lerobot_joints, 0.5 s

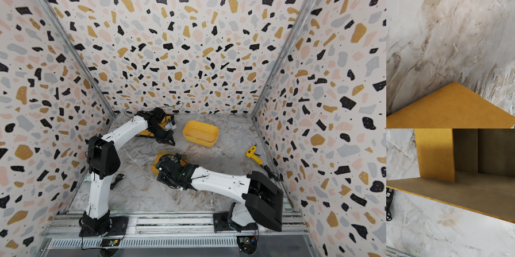R joints 62 86 55 -22 -1 82, 183 40 123, 28 54 -80, -24 -76 -60, 0. L joints -27 130 116 -67 36 -9, 378 -1 126, -15 -60 -79, -31 -73 61, 0. Camera -62 -91 791, 64 -3 -77, -3 -100 2
{"right_j1.pos": 61.8, "right_j2.pos": 86.0, "right_j3.pos": 55.4, "right_j4.pos": -22.0, "right_j5.pos": -1.0, "right_j6.pos": 82.0, "right_grip.pos": 0, "left_j1.pos": -27.4, "left_j2.pos": 130.0, "left_j3.pos": 116.5, "left_j4.pos": -67.1, "left_j5.pos": 36.5, "left_j6.pos": -9.3, "left_grip.pos": 0}

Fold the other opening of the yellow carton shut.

{"right_j1.pos": 55.3, "right_j2.pos": 92.1, "right_j3.pos": 55.5, "right_j4.pos": -16.5, "right_j5.pos": -4.9, "right_j6.pos": 76.9, "right_grip.pos": 0, "left_j1.pos": -29.2, "left_j2.pos": 121.0, "left_j3.pos": 96.0, "left_j4.pos": -55.4, "left_j5.pos": 36.3, "left_j6.pos": -11.4, "left_grip.pos": 0}
